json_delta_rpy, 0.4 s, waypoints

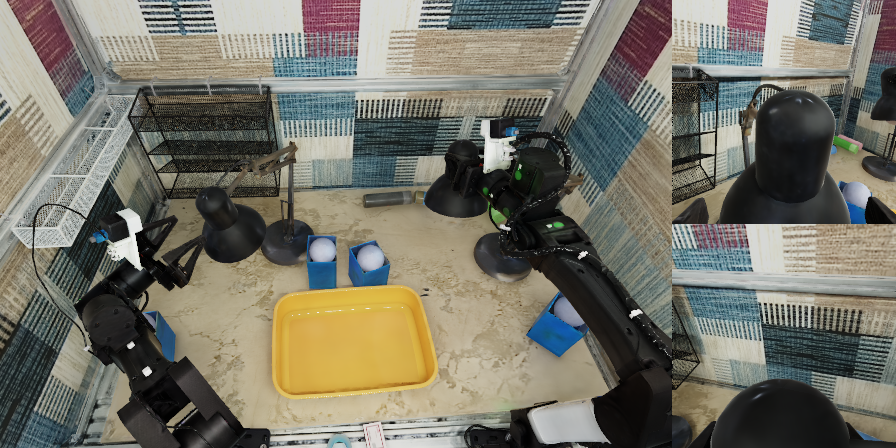R 436 -178 397, 93 34 -12, 33 -94 -7, 59. L 262 339 367, 78 -61 13, -62 -78 10, 80. Camera -163 71 886, 65 0 -76, 1 -100 0

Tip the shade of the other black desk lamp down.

{"right": {"position": {"x": -3.6, "y": 2.5, "z": 9.1}, "rotation": {"roll": -14.5, "pitch": -17.9, "yaw": 2.3}, "grip": 0.44}, "left": {"position": {"x": 0.1, "y": 0.1, "z": 0.2}}}
